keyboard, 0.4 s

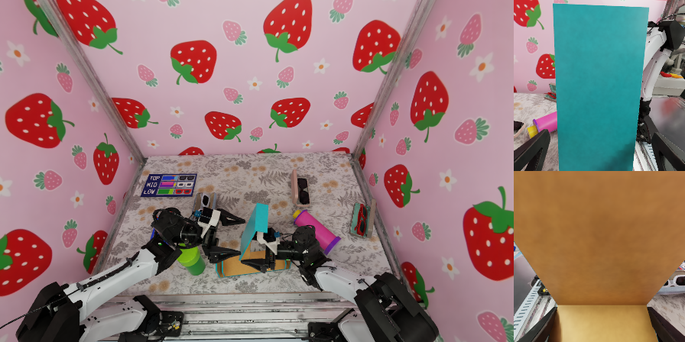R -46 697 272, -100 4 7, 7 4 100, 80. L -67 612 276, 100 -2 -8, -8 -9 -99, 96. Camera 900, -2 76 65, 100 2 0

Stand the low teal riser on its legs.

R> x42 L> d13 s1
